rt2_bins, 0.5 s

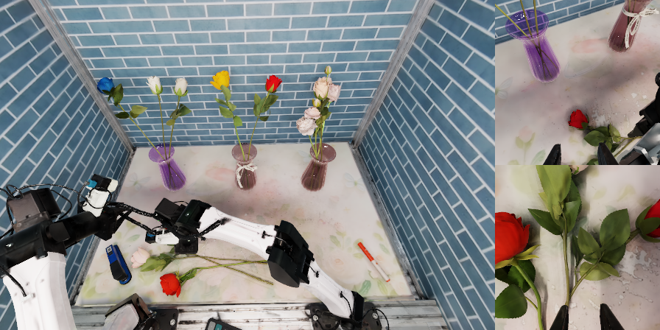R 206 194 108, 3 34 -94, 99 8 7, 24. L 241 321 300, 71 -35 -62, -44 -90 0, 29. Camera -60 -25 846, 63 0 -78, -2 -100 -2

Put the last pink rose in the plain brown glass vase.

0 128 129 128 128 128 127 192 128 128 128 128 128 128 177
